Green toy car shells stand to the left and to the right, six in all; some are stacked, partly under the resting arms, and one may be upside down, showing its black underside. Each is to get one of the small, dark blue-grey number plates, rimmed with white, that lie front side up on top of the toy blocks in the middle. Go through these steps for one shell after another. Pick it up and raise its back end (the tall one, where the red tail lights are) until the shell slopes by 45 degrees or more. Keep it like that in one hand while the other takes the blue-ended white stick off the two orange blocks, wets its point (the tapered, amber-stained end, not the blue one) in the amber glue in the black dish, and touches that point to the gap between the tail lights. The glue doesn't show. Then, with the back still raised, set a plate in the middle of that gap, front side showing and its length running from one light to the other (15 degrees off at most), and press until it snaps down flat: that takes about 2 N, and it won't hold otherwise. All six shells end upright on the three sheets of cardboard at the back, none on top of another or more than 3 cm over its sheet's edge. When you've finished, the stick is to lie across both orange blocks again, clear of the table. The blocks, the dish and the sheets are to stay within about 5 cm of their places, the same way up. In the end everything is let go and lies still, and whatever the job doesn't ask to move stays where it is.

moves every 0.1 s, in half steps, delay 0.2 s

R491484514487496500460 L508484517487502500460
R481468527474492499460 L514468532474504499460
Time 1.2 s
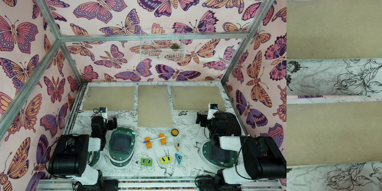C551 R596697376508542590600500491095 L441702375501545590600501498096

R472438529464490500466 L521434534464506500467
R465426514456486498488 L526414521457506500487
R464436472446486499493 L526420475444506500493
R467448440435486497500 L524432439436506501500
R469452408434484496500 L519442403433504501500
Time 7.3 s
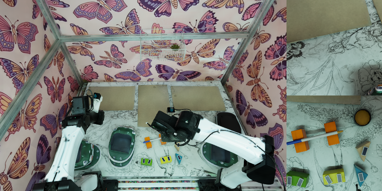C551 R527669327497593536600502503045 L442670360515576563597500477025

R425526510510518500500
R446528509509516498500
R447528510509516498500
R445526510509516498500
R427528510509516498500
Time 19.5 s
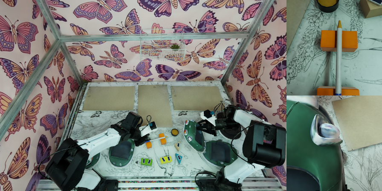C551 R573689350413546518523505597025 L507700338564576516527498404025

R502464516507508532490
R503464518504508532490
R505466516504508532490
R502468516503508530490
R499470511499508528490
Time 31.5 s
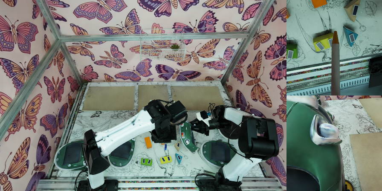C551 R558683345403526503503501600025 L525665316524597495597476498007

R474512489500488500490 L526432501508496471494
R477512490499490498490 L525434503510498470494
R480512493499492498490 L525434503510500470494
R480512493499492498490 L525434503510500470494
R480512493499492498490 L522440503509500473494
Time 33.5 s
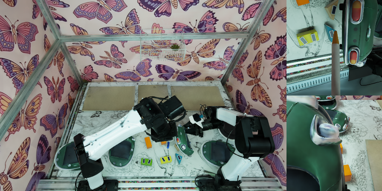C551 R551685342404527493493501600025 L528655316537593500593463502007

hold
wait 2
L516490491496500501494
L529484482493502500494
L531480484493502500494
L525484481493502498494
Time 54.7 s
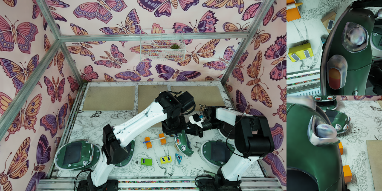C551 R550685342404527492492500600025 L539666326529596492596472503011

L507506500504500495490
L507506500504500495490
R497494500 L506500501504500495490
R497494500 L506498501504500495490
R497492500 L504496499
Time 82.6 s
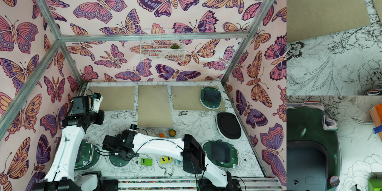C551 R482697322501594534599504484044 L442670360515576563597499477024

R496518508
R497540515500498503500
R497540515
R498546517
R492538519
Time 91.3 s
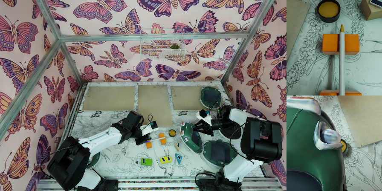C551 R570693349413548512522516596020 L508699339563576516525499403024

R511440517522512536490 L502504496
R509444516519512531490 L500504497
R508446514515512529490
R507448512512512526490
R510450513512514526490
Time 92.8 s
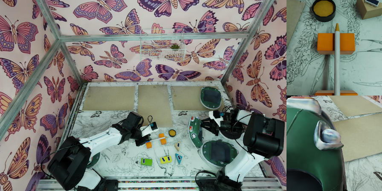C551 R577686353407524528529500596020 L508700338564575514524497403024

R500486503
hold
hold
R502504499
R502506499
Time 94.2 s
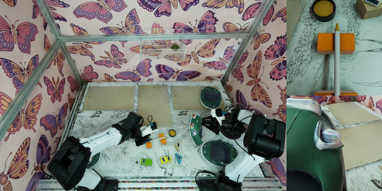C551 R577682354407519531532501595020 L508700338564575514524497403024

L529536508
L528524514
L521508514505496496500
L518504514504496495500
L514504512502496496500
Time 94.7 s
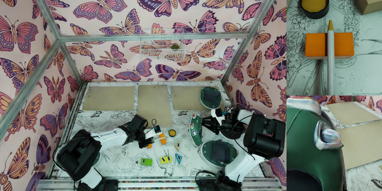C551 R577682354407519531532501595020 L513708338563577511521497402024

L516510511
L516512508
L516510508
L516506511
L514502512
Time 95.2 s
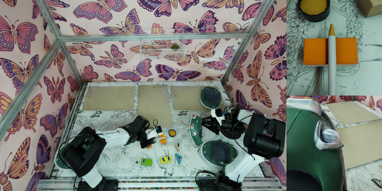C551 R577682354407519531531501595020 L515711338564576511521497402024

L510498510
L510494510
L507492510
L506492508
L506494508
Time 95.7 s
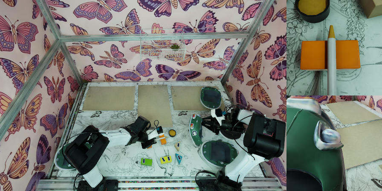C551 R577682354407519531531501595020 L516713339564576512522497402024

L506494508
L505494506
L505494506
L505494506
L504494505
L504494505
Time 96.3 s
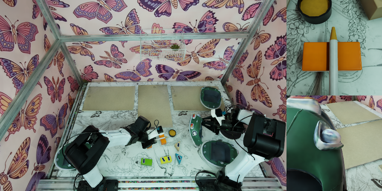C551 R577682354407519531531501595020 L516712339564576513523497403024

L502496503
hold
hold
hold
L500500500500500500476
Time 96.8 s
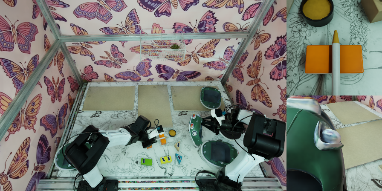C551 R577682354407519531531501595020 L517712340564575513523497403024

L500500500500500500476
L500500500500500500492
L500500500500500500494
L500500500500500500494
L500500500500500500494
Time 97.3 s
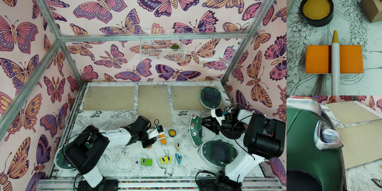C551 R577682354407519531531501595020 L517712340564575513523497403007

L503480500499498506494
L507462500497494510494
L515456496490486520494
L514460492485480529494
L511470491482472539494
L504488495477468545494
L496510495473464553494
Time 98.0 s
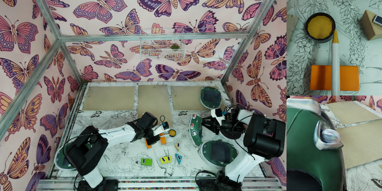C551 R577682354407519531531501595020 L523704341559580515527498404007

L488524494468462557494
L485522494469462559494
L482516493471462558494
L481514492473466556494
L476516488473468553494
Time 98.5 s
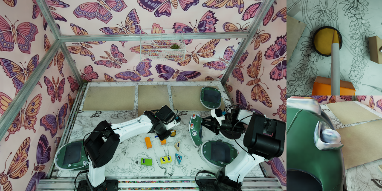C551 R577682354407519531531501595020 L532700344536593513544496410007

L464530482478476544494
L455536477484482535494
L453536475488488527494
L464530482492492519494
L473530488494496515494
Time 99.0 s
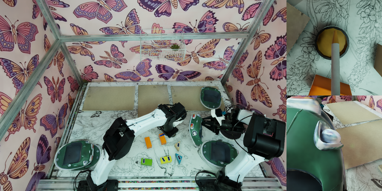C551 R577682354407519531531501595020 L534702345515599507557497418007

L476534488494498512494
L476538488494498512494
L476538488494498512494
L476532488494498512494
L477526490496498511494
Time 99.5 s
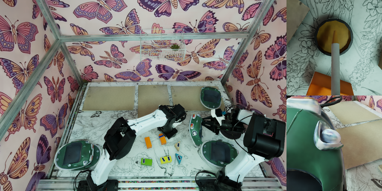C551 R577682354407519531531501595020 L533705344512599506559497419007

L477522490496498511494
L477520490496498511494
L476520488496498511494
L476520488496498511494
L480518490494500509494
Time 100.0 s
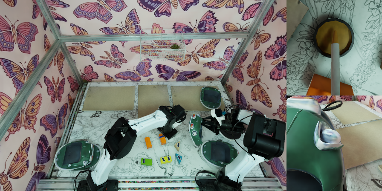C551 R577682354407519531531501595020 L533706344512599506559498419007

L487510493498500507494
L489508496
L489508496
L491508494
L492506496
L492506496
L492506496
L492506496
L492506496
L492506496
L492506496
L492506496
L496486498
L500466500
L504440495496492501494
L511416491496486495494
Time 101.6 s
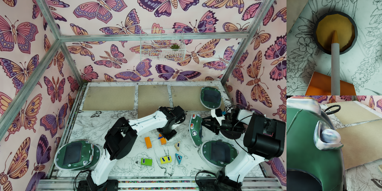C551 R577682354407519531531501595020 L531707344509599505559499420007

L522394483499474486494
L531384474500464480494
L530378464499456476494
L530364460498452471494
L527354459499448466494
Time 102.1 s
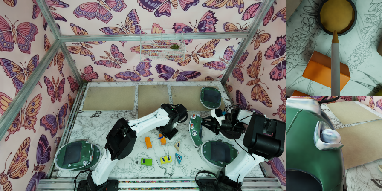C551 R577682354407519531531501595020 L530699339503600501571499429007

L524350459498448464494
L520354454496448465494
L516358452493448465494
R472504493500490500490 L511364449492448466494
R446506486500480500490 L506364445492446466494
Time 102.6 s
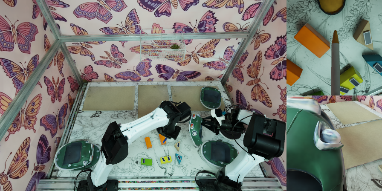C551 R577682354407519531531501595020 L531684332510600501587492451007

R422508477500470500490 L503364445492448466494
R413512469498466501490 L500364444490448467494
R441510475497478500490 L502388460494462469494
R449512473497480500490 L499396463492464470494
R452512474497480500490 L495404464492468473494
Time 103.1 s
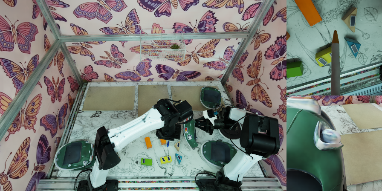C551 R564683350403520513513499599020 L530668321518598499597482483007

R450512471496480501490 L496404462492470473494
R461512475496484501490 L502410470497478472494
R471510479496488501490 L504422479499486473494
R477510480496490501490 L507434487502494476494
R476510478496490501490 L508440491505498476494
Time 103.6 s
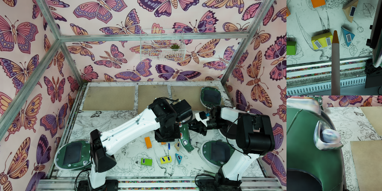C551 R556684347402520503503498600020 L528663317520598497598480500007

R476510478497490500490 L510442493505500476494
R480510480497492500490 L512442493505500476494
R481510482497492500490 L511446494506500478494
R481508482494492499490 L510460497505502484494
R481508482494492499490 L506484498501502492494
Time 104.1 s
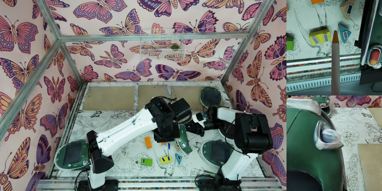C551 R552684344402520497497498600020 L528658316525597498597475502007

R486508485494494499490 L507500502
R491508489494496499490 L505508504
R496508491494498499490 L504508505
R497508492494500499490 L504508505
R497506492 L502510503
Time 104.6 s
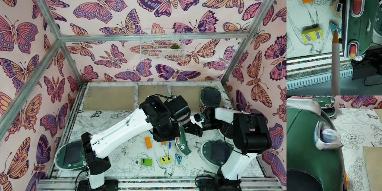C551 R550684343402520493493498600020 L528654315531595499595469501007

R498506491494500499490 L501510502
R498504491 L501508502
R498502494 L500510503
L498510501
L500510500
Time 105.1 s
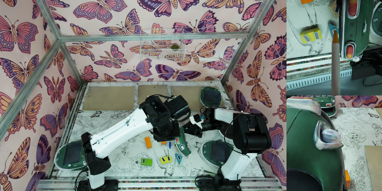C551 R550685342402520493493500600020 L529653315531595499595469501007

L500508500
L500506500
hold
hold
hold
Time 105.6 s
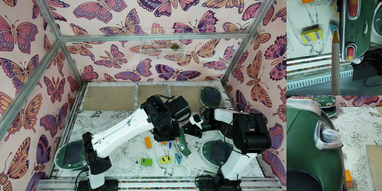C551 R549686342402520493493501600020 L529655315530595499595470501007

hold
hold
hold
hold
hold
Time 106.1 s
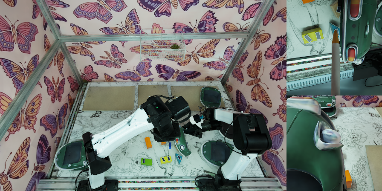C551 R549685342402520493493500600020 L529655315530595499595470501007

L517492492498500501494
L532488486497500500494
L533488487
L525500483496498501494
L516506485494498502494
L514510489496496501494
L515514493
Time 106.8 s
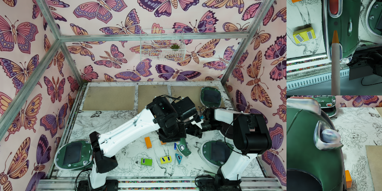C551 R549685342402520493493500600020 L534655314530595498595470499007

L514514495
L510512497
L510510497
L510510497
L509512496
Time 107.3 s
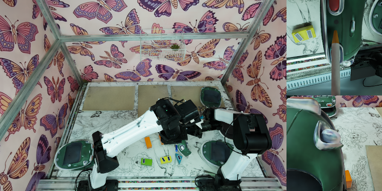C551 R549685342402520493493500600020 L535658313529596497596471500007

L509510496
R498490501496502505490 L509502498
R498488501495502506490 L509496498
R498486501495502506490 L509496498
R498486501495502506490 L507496500
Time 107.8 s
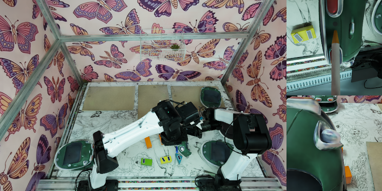C551 R550687342403523492491498600020 L536660313528596496596472500007

R498488501493502508490 L507496500
R497488502495502506490 L507496500
R496488505495502506490 L507498502
R498490507496502505490 L506500501
R498492507496502505490 L506502501
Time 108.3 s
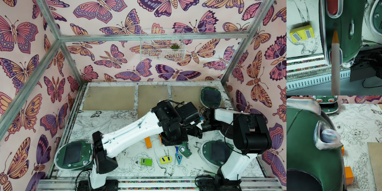C551 R550687341403523491491499600020 L536660312529596496596471501007

R498494504496502505490 L504502499
R498494501 L504504499
R498494501 L503504498
R498494501 L503504498
R498494501 L503504498
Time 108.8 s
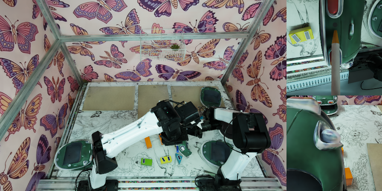C551 R550686342403521491491500600020 L536659313530595498595470502007

R498494501 L503504498
R498494501 L502504499
R498494501 L502504499
R498494501 L503504498
R498496501 L503504498
R498496501 L502504499
R498496501 L501480512512496496494
R498496501 L498456524527492489494
L485438537539486485494
L470426546547482482494
R502514496507496492490 L441440551549482485494
R505526494513492485490 L416452554551482488494
R508532494515492483490 L426458544541486491494
